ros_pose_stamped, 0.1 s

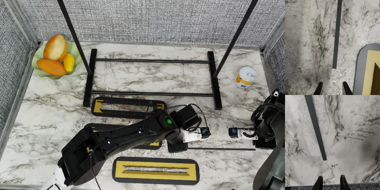R 240 -464 57, 0 -16 -99, 99 -14 2, 24. L 233 -177 52, 3 -38 -93, -100 -7 0, 25. Camera -42 -30 893, 50 0 -87, 1 -100 0
right_pose: {position: {x: 0.2404, y: -0.4639, z: 0.0573}, orientation: {x: 0.752, y: 0.655, z: -0.053, w: 0.061}}
right_gripper: {position: 0.0237}
left_pose: {position: {x: 0.2331, y: -0.1769, z: 0.0517}, orientation: {x: 0.719, y: -0.668, z: 0.141, w: 0.130}}
left_gripper: {position: 0.0250}

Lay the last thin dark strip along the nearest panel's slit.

right_pose: {position: {x: 0.2282, y: -0.4718, z: 0.0536}, orientation: {x: 0.733, y: 0.672, z: -0.078, w: 0.067}}
right_gripper: {position: 0.0240}
left_pose: {position: {x: 0.2292, y: -0.1911, z: 0.0490}, orientation: {x: 0.689, y: -0.696, z: 0.142, w: 0.147}}
left_gripper: {position: 0.0243}
